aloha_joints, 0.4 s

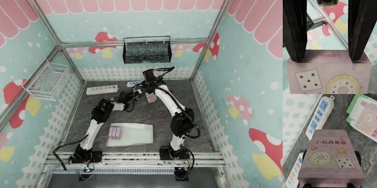R joints 24 99 96 -47 5 75, 432 -132 240, 63 16 -76, -59 -53 -60, 36. L joints -35 146 91 80 30 28, 470 -120 190, 37 -86 36, -60 -51 -61, 65. Camera -152 -93 922, 60 0 -80, -3 -100 -2
[-0.609, 2.543, 1.582, 1.394, 0.517, 0.492, 0.70, 0.414, 1.727, 1.680, -0.817, 0.094, 1.309, 0.39]

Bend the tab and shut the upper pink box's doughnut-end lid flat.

[-0.606, 2.542, 1.587, 1.398, 0.527, 0.490, 0.65, 0.423, 1.759, 1.670, -0.759, 0.144, 1.322, 0.38]
